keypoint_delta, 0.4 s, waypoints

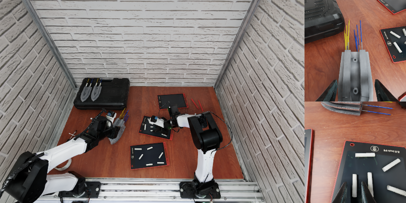R 22 878 476, -76 65 7, 10 0 100, 21. L -221 804 454, 28 66 69, 93 0 -37, 57. Camera 910, 1 78 63, 100 -1 0

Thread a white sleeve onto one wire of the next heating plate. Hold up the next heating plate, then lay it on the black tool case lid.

R501513501499500494500501503 L502514503504500497496500501
